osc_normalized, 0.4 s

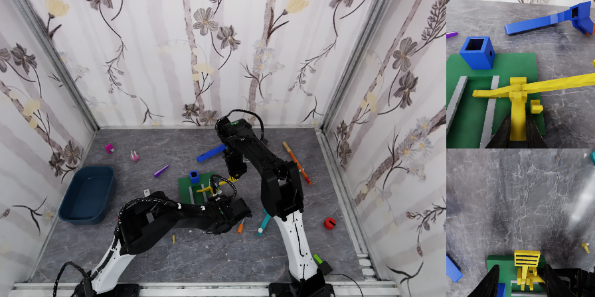R 414 -109 107, 5 -4 -100, -97 -24 -3, 46. L 344 -27 31, 83 20 -51, 23 -97 -1, 14. Camera -128 -65 903, 64 0 -77, 0 -100 0

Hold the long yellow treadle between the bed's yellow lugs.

[0.136, 0.079, 0.275, 0.087, -0.226, 0.006, -0.04, -0.030, -0.019, -0.011, 0.018, 0.023, -0.025, 1.00]
